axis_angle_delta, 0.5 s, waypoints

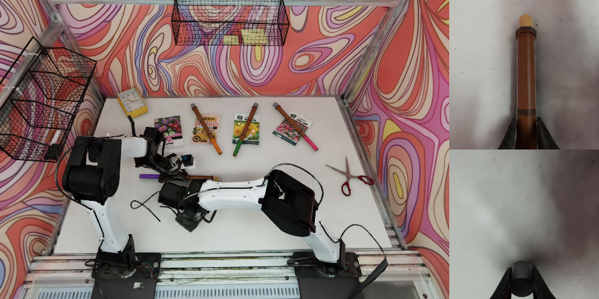R 144 117 18, 10 15 -98, 82 -57 0, 21. L 306 156 18, -3 -64 -76, -100 4 0, 19. Camera -144 14 854, 57 -1 -82, -1 -100 1

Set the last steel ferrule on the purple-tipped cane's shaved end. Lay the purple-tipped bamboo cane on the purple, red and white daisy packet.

right position: 0.5 -1.0 5.5; rotation: 0.93 0.12 -0.35 3.6; gripper: 0.0
left gripper: 0.0
